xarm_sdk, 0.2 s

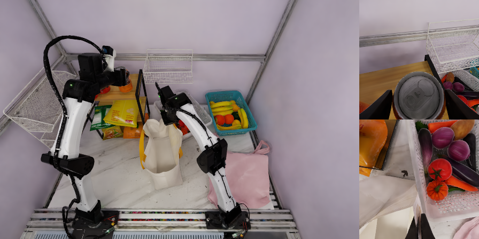R 428 -34 208, 37 12 -92, 38 -92 3, 3. L 508 190 449, 91 -18 -38, -19 -98 0, 66. Camera -108 -78 883, 63 0 -78, 0 -100 1
right.set_servo_cartesian([428.4, -33.9, 208.0, 178.3, -22.7, 23.1])
right.set_gripper_position(26)
left.set_servo_cartesian([508.3, 190.1, 448.6, -179.4, -67.4, -11.6])
left.set_gripper_position(604)

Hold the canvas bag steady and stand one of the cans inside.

right.set_servo_cartesian([427.4, -33.9, 209.7, 178.8, -22.6, 22.6])
right.set_gripper_position(0)
left.set_servo_cartesian([510.3, 190.0, 441.8, -179.6, -66.4, -11.4])
left.set_gripper_position(544)
